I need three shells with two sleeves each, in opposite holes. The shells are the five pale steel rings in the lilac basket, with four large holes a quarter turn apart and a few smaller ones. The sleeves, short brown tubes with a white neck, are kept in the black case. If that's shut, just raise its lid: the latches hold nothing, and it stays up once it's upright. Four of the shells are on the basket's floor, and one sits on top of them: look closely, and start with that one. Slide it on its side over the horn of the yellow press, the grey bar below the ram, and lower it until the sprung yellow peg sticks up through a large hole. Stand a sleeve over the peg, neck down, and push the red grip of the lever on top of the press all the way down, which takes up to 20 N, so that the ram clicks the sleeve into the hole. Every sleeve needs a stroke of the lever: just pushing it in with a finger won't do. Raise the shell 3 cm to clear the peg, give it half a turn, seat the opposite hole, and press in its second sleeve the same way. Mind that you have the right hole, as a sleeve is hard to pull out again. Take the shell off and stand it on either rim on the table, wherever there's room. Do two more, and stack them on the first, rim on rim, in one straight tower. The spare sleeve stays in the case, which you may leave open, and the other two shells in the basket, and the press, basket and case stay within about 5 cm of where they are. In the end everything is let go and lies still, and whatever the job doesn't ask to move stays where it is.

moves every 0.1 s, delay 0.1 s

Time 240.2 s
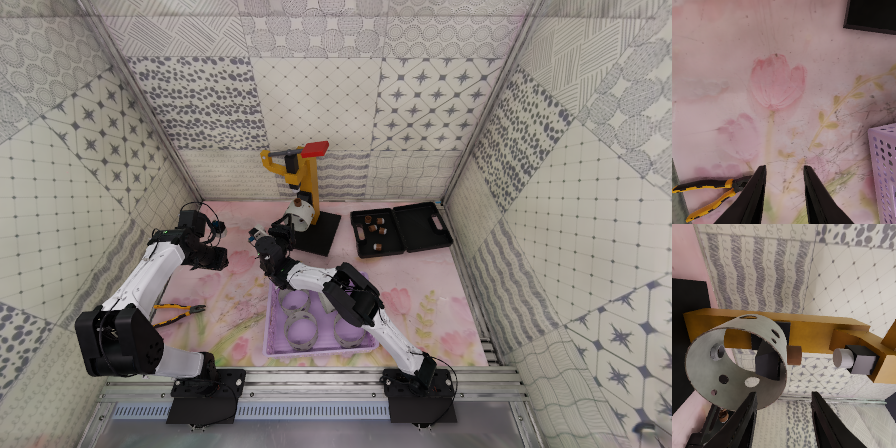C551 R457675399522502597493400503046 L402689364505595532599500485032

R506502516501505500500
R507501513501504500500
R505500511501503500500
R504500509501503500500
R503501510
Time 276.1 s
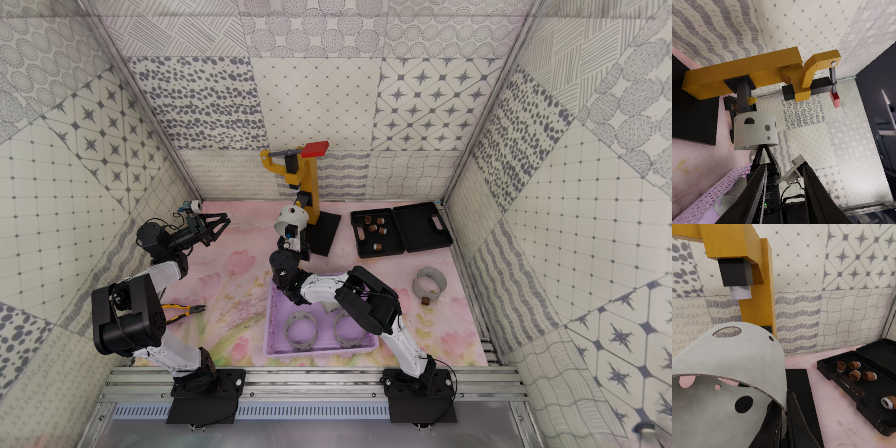C551 R469674387524499597597501476004 L413654384583494555506402481031

R494514506499502496497
R495512504499501497497
R497511503499501497497
R497510503498501497497
R497511503498501497497
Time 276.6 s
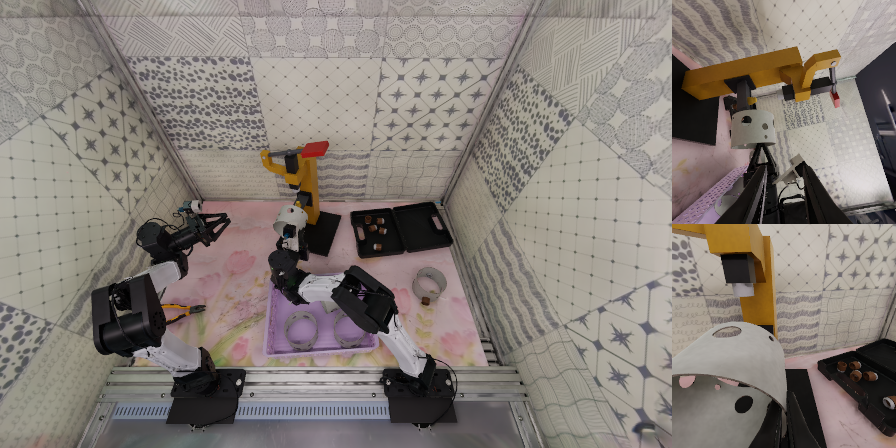C551 R468674388525498597597500475004 L413654384583494555506402481031

R496511503498501497497
R497511502498501497497
R498510502498500497497
R499507501498500497497
R499502500
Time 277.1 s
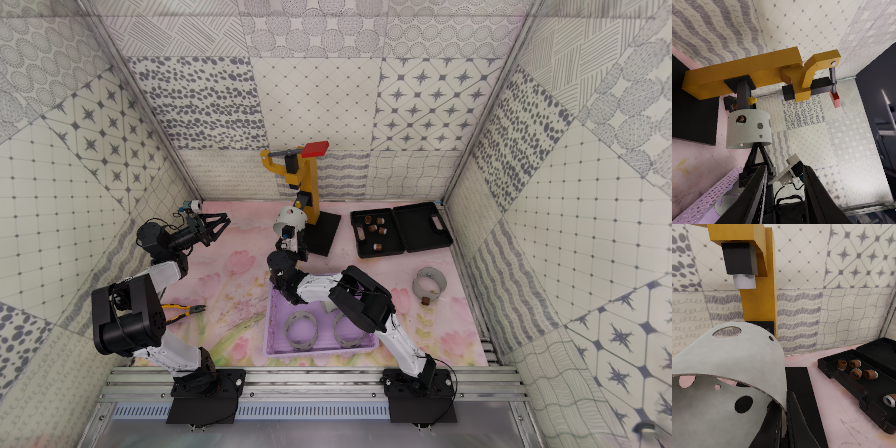C551 R467677388526499597597499474004 L413654384583494555506402481031

R499500500
hold
hold
hold
R502509504496502497497
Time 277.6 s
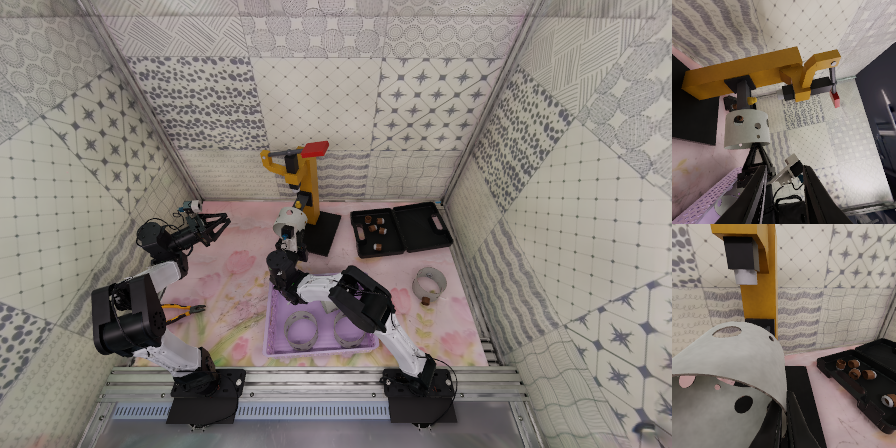C551 R467677388526499597597497474004 L413654384583494555506402481031

R504518507491503493497
R502507518493502496497
R502495529497501500497
R506493537
R510497540
